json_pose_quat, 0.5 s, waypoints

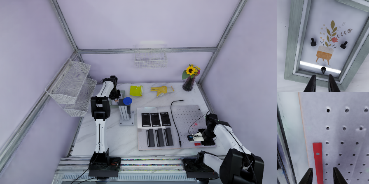R 137 -345 53, -3 -1 -100, 100 6 -3, 30. L 496 299 61, 9 3 -100, 29 -96 0, 20. Camera -117 64 879, 65 3 -76, 2 -100 -3
{"right": {"position": [0.137, -0.345, 0.053], "rotation": [0.007, -0.687, -0.727, 0.011], "gripper": 0.030}, "left": {"position": [0.496, 0.299, 0.061], "rotation": [0.007, -0.988, -0.147, -0.048], "gripper": 0.020}}

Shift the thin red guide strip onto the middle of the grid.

{"right": {"position": [0.132, -0.349, 0.053], "rotation": [0.003, -0.678, -0.735, -0.001]}, "left": {"position": [0.488, 0.296, 0.054], "rotation": [0.011, -0.988, -0.150, -0.025], "gripper": 0.019}}
